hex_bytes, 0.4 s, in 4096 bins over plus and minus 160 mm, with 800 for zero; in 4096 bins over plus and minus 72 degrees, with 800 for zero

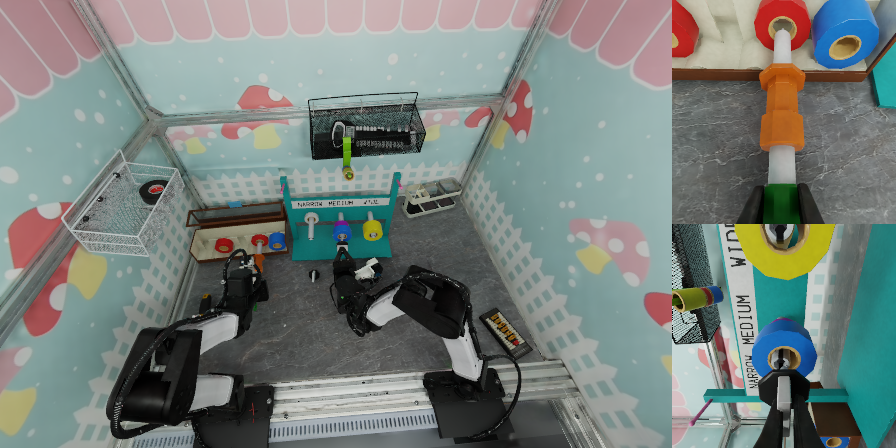R 11 704 469, -6 1 100, 0 100 -1, 7. L -278 797 414, -9 63 77, 99 -1 13, 21. Camera 852, -1 77 64, 100 1 0

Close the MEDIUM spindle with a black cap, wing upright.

80B7E680080B80180AFFF8008017FC800800800FFF
